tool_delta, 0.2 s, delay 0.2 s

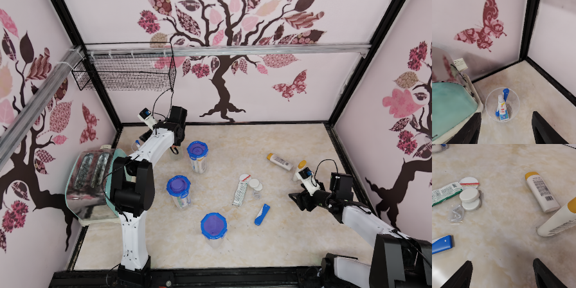R 311 793 423, -45 64 62, 81 0 59, 68. L -292 675 627, -80 41 43, 49 2 87, 59. Camera 875, -1 77 64, 100 1 0

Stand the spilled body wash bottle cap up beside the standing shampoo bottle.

R514452541508443491490 L500500500500500500501
